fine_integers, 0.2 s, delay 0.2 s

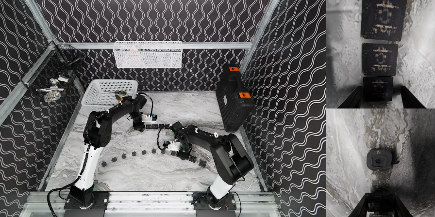R 225 -173 25, -1 -2 -100, 96 -30 -1, 37. L 419 83 14, -1 -14 -99, -99 -14 3, 56. Camera -125 -62 879, 63 0 -78, 0 -100 0
22490,-17328,2471,25203,18578,-396,3700,41865,8293,1447,22939,-19814,1296,5616

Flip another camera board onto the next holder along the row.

22490,-17329,2471,25197,18580,-369,6198,42251,7991,1431,22930,-19833,1456,3156
